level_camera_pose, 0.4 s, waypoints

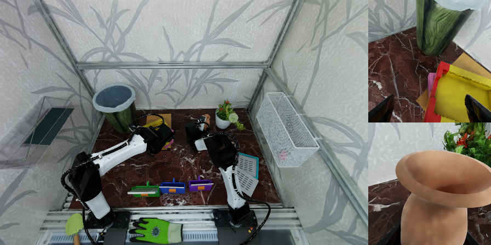R 135 817 648, 49 27 83, 86 -3 -50, 64. L -226 679 464, -55 52 65, 65 -21 73, 90. Camera 893, 0 77 64, 100 0 0
R534704412549527583586497450064 L443670366445552565565479573090

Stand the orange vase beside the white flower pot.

R532705414547526584587500452051 L443670366444552564565479573091
